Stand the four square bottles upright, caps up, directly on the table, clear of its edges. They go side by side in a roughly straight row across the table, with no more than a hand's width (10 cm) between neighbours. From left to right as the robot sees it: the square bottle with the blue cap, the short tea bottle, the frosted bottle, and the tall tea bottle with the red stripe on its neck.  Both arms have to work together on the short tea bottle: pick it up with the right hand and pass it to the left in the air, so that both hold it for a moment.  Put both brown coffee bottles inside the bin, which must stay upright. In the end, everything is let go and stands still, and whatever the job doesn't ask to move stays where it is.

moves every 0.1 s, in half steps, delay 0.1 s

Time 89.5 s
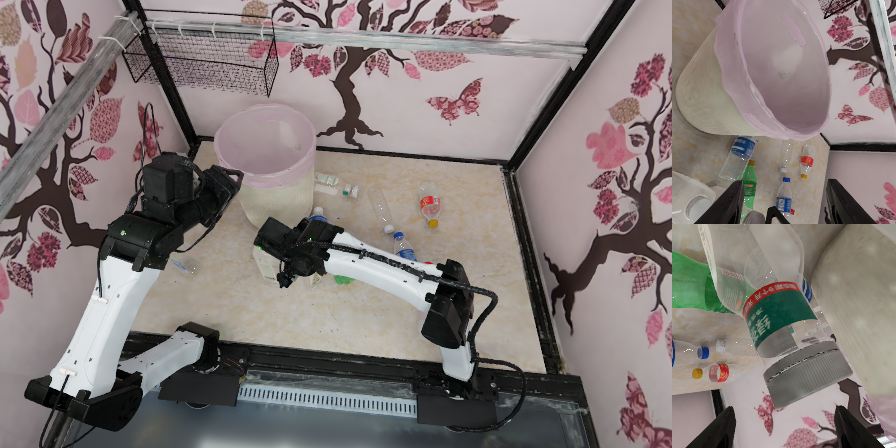C557 R493680360513575565430460560063 L445641366530551581559424527053

R535494597472538576500
R529498601474538577500
R526504610479538579500
R521516614479538579500
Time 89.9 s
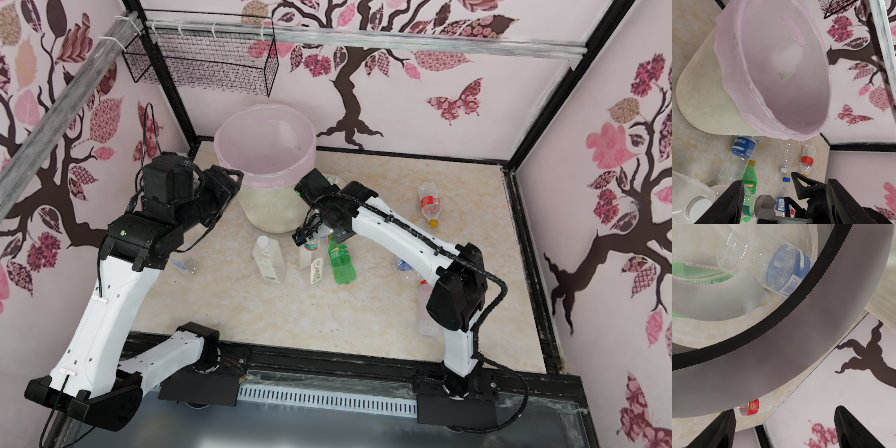C557 R505683378504585552461454579063 L445641366530551581559424527053

R516534623480536577500
R514544625480536577500
R508546628485536578500
R501538633489536580500
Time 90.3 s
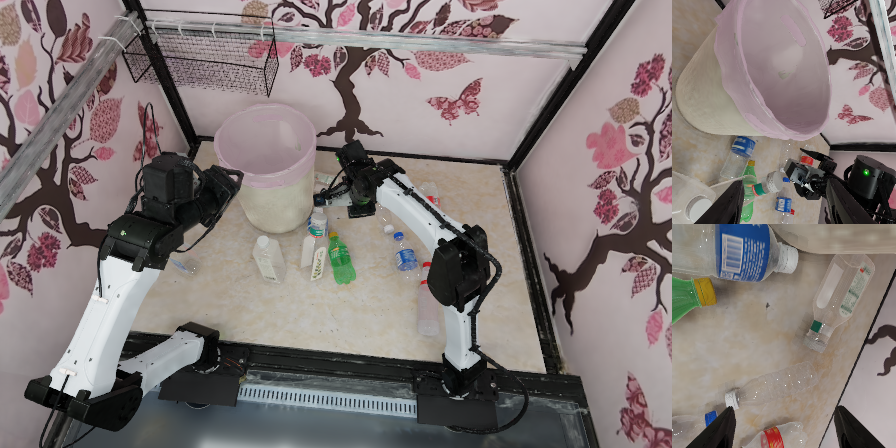C557 R515695397489590542495457590063 L445641366530551581559424527053

R486528626494534575500
R475522619498532571500
R466516590502522556500
R461510569505514546500
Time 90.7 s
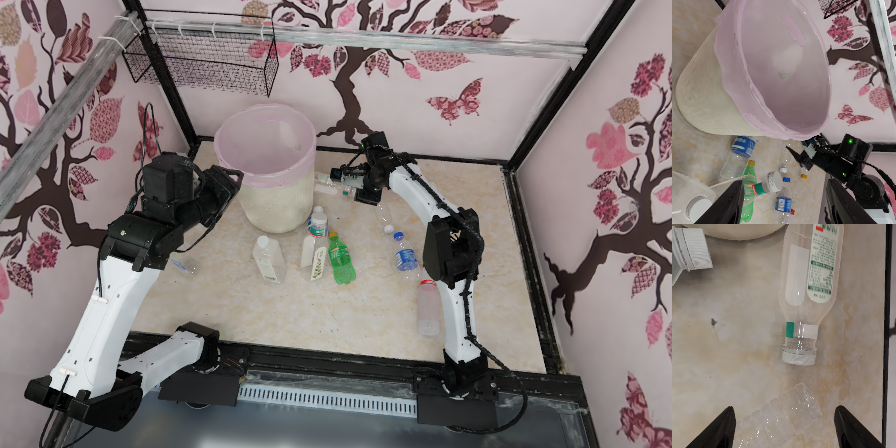C557 R519707415474587541524464590063 L445641366530551581559424527053

R463494544506506534500
R468480536509504527500
R473468527508502521500
R476464523508500519500
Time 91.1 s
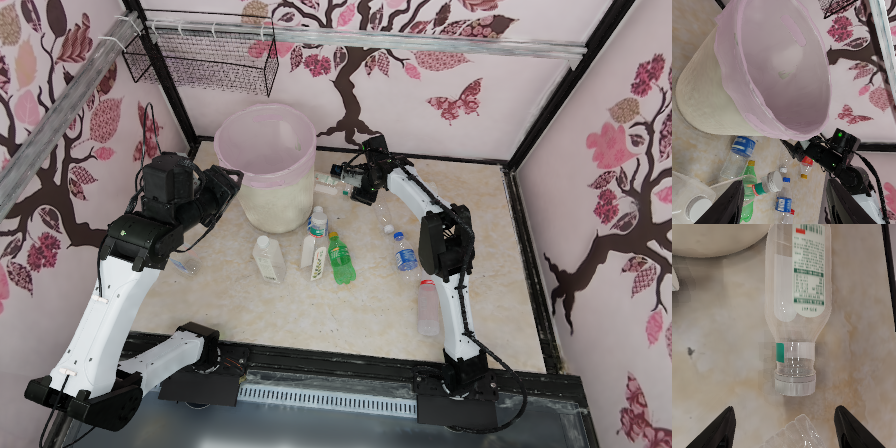C557 R516711418469585542529467590063 L445641366530551581559424527053

R480466518508500515500
R482470516506500515500
R482472516506500513500
R484472516506500513500
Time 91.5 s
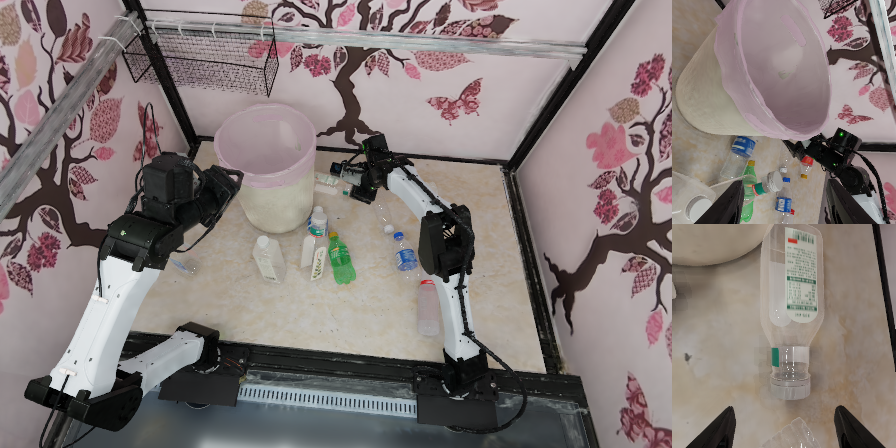C557 R516710419468585542529466589063 L445641366530551581559424527053

R483472514506498513500
R483472514506500513500
R483474514506500513500
R483474514506500513500
R485474514506500513500
R485474514506500513500
R485474514506500513500
R485474514506498513500
R485474512506498513500
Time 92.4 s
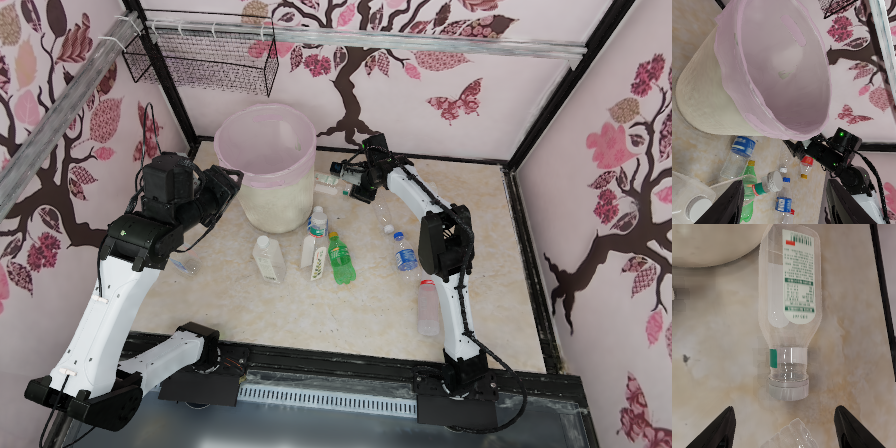C557 R515710419467584543530466589063 L445641366530551581559424527053

R485476512505498511500
R487476511505500511500
R489478511503500510500
R489478509503500510500
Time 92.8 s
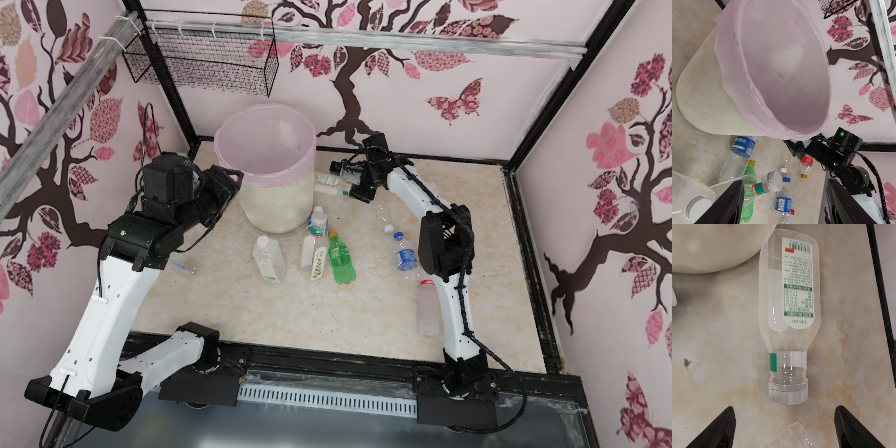C557 R515709420466584543530466589063 L445641366530551581559424527053

R489478509503500510500
R491482507503500508500
R491482507503500508500
R491482507503500508500
R491482507503500508500
R491482507503500508500
R491482507503500508500 L514510496499506508500
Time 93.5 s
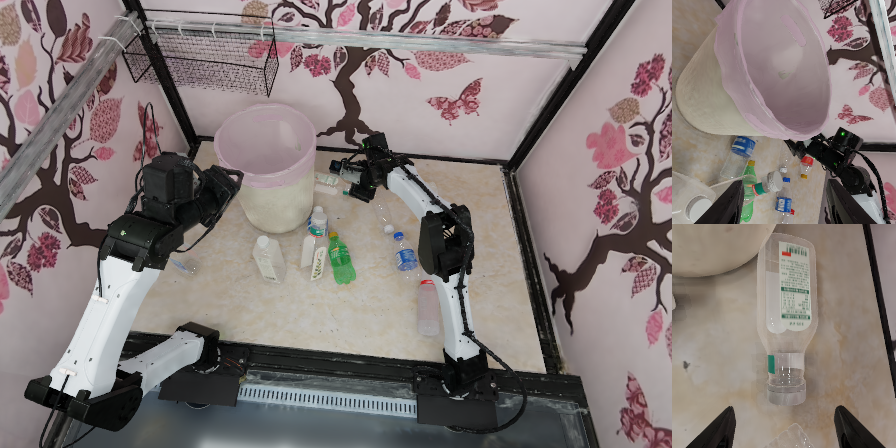C557 R514708420465583543531466589063 L445641366530551581559424527053

R493486507503498506500 L528520495496512517500
R496490504 L551538490494520533500
R498496502 L565552489491526547500
L572562482491530559500
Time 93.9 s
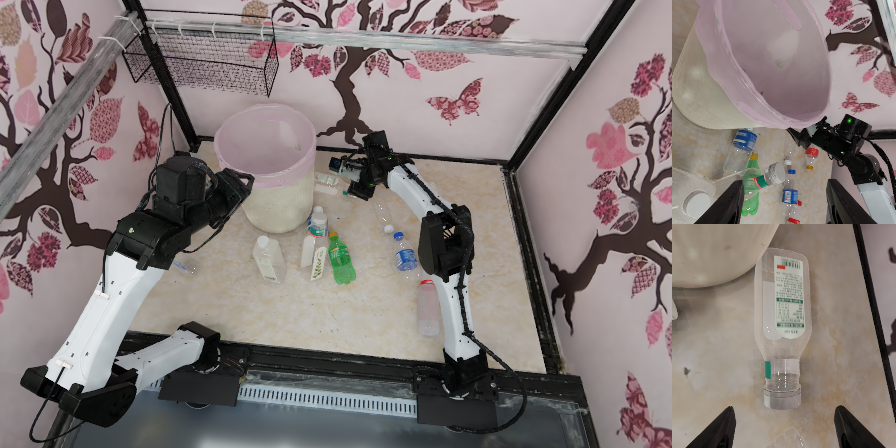C557 R513707421463582544531466589063 L454644364534556576569430521053

L570568482491530565500
L566576481492530571500
L562574477496530573500
L560572477500530574511
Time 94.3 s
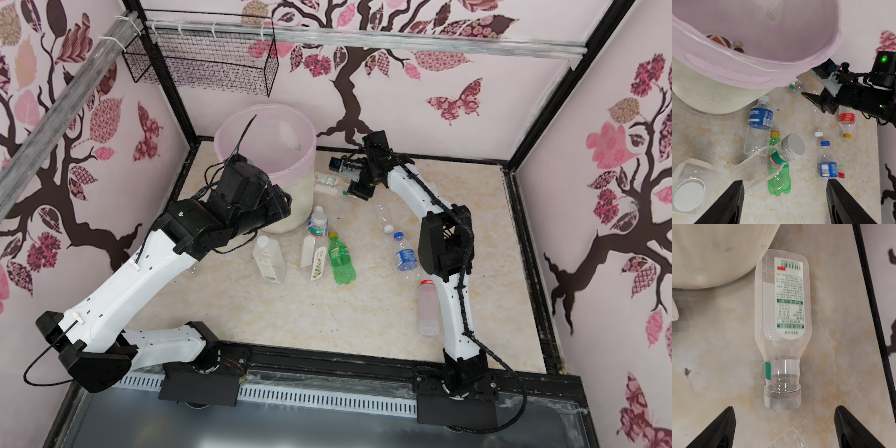C557 R513706421463582544531466589063 L472655361529569566590456507053

L560574477500530574511
L550572480502526570512
L540568483505524566507
L522562496506518554509
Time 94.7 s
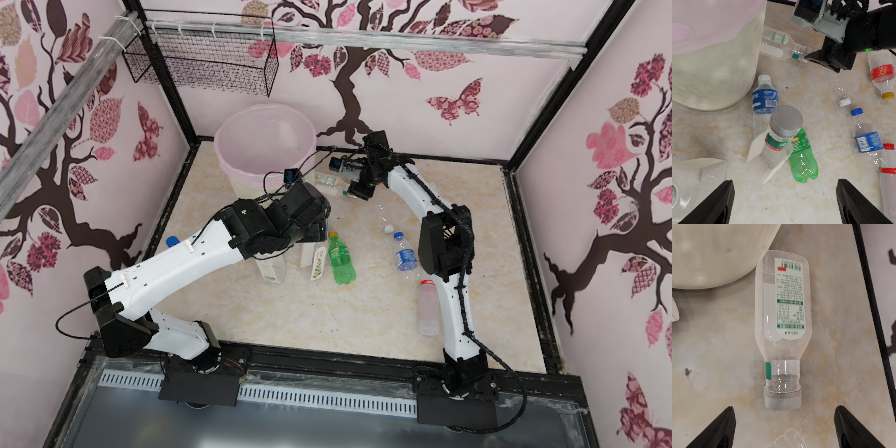C557 R513706421463582544531466589063 L486667357517577561598486489070

L511554505505512544506
L496542517506506532500
L488532521504502520500
L484518518504500514500
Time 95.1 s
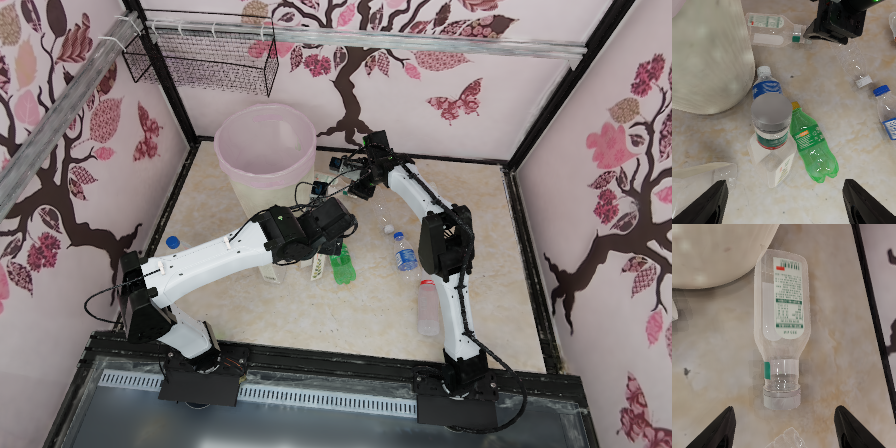C557 R513706421463582544531466589063 L490674358511578561598501482075

L481516510503500512500
L479520506502498514500
L476522505500498514500
L476522503500498514500
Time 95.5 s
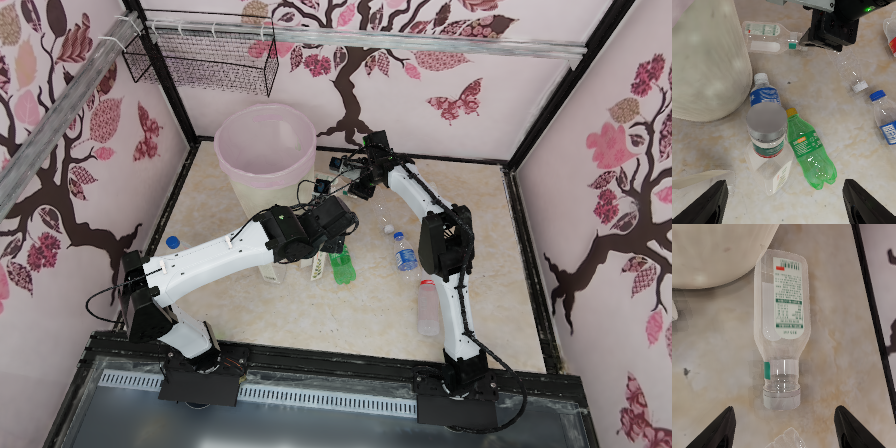C557 R513706421463582544531466589063 L491673359512577563598500481075

L476522503498498514500
L476522503498496514500
L476522501498496514500
L476522501498496514500
L476522501498496514500
L476522501498498514500
L476522501498498514500
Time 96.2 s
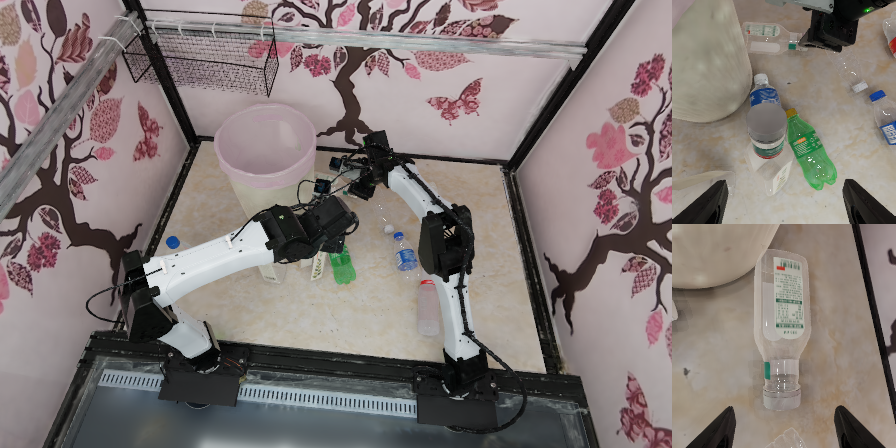C557 R513707421463582544531466589063 L491673359512577563598500481075

L476522501497498512500
L476522501497498512500
L478522500497498512500
L480518498497498512500
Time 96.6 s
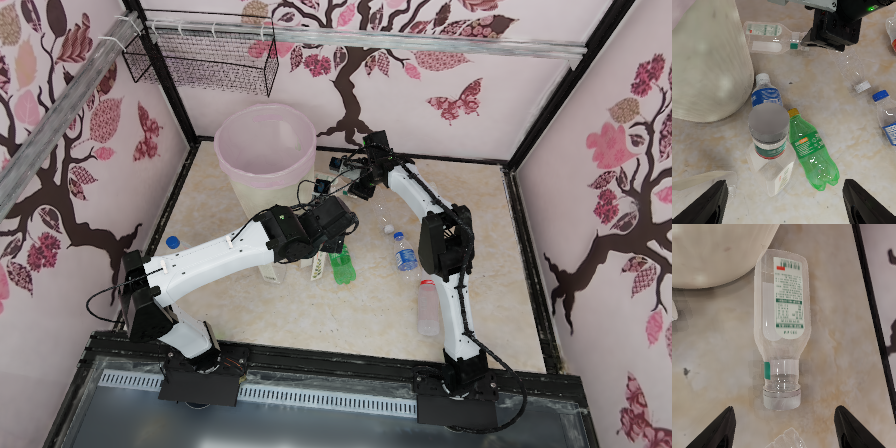C557 R513707421463582544531466589063 L491674359511577563598501481075

L480518498497498512500
L480518498497498512500
L480518498497498510500
L480518498497498510500
L482518498497498510500
L482516500497498510500
L484514500499498510500
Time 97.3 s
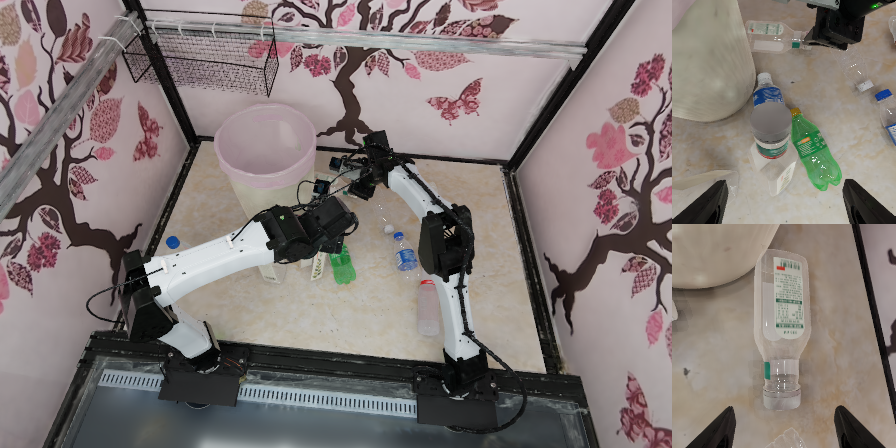C557 R513707421463582544531466589063 L490674359510577563598502482075

L484514500499498508500
L484514500499498508500
L486514498497498508500
L486514498497498508500
L486514498497498508500
L486512500499500508500
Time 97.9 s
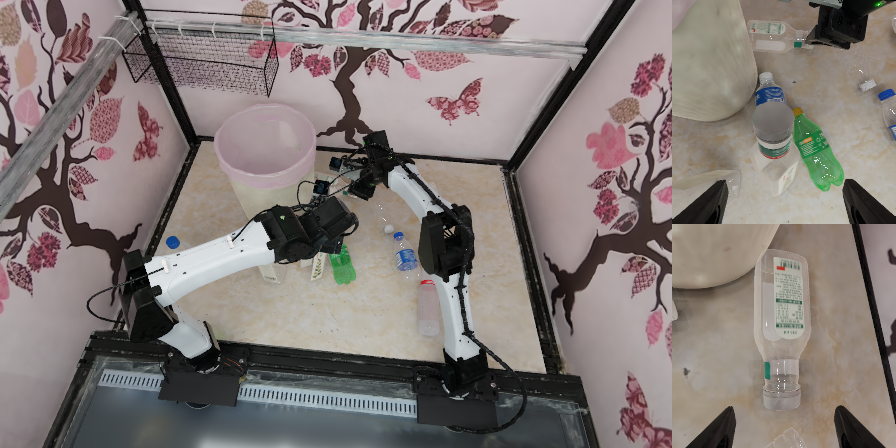C557 R513707421463582544531466589063 L490675359509577563598503482075

L486512500499500506500
L486512500499498506500
L488510499499498506500
L488508499499498506500
L488508499499498506500
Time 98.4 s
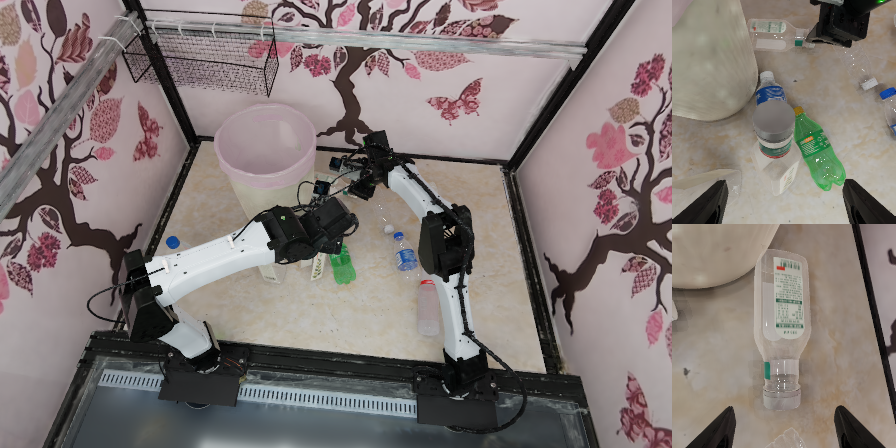C557 R513707421463582544531466589063 L489675359509577563598504482075

L487524510497498506500
L486542520493498509500
L486564534491498509500
L492576539491500507500
L499562528492502505500
L507550523494504501494
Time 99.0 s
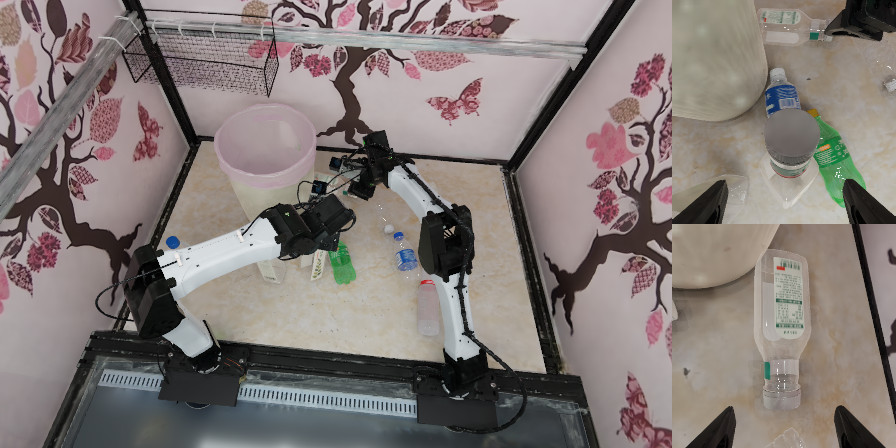C557 R513707421463582544531466589063 L486685365502580560599508485075

L511540523498506496494
L508534517498504496500
L506534515496504498495
L508530513496504498495
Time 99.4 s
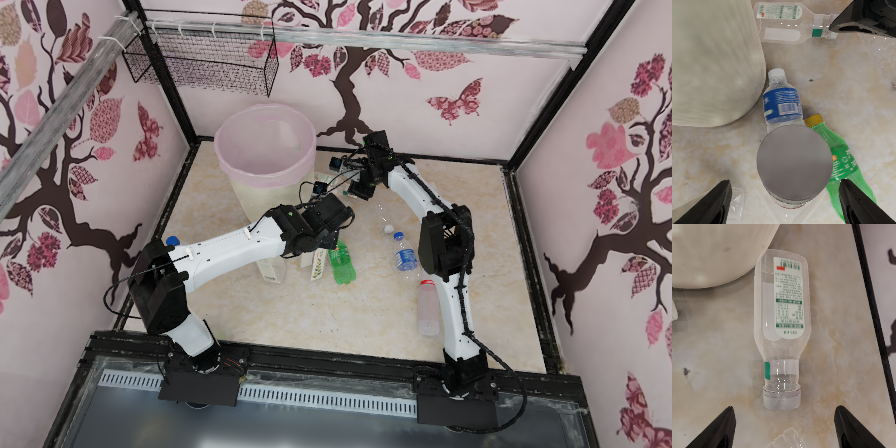C557 R513707421463582544531466589063 L487689369503580561599507485068

L506532513
L501528508
L501528506
L501526506
